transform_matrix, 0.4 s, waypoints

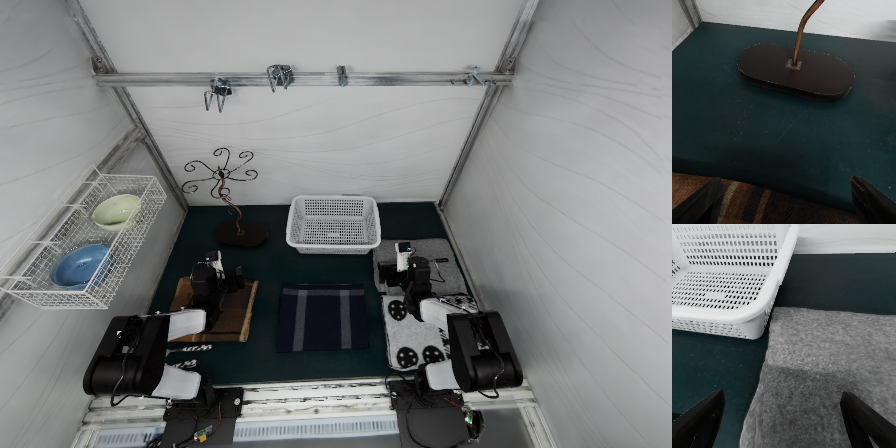R 376 -263 92, 86 18 -48, 15 -98 -10, 89. L 375 311 75, 87 6 -48, 11 -99 7, 89. Camera -131 -36 899, 65 -4 -76, -4 -100 1
right matrix: 0.495 0.149 0.856 0.376 -0.018 -0.983 0.181 -0.263 0.869 -0.105 -0.484 0.092; gripper: 0.089
left matrix: 0.472 0.110 0.875 0.375 0.114 -0.991 0.063 0.311 0.874 0.069 -0.481 0.075; gripper: 0.089

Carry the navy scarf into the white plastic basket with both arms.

right matrix: 0.691 0.097 0.716 0.314 -0.113 -0.964 0.239 -0.219 0.714 -0.246 -0.655 0.092; gripper: 0.078
left matrix: 0.707 0.039 0.706 0.305 0.191 -0.972 -0.137 0.225 0.681 0.232 -0.695 0.085; gripper: 0.076
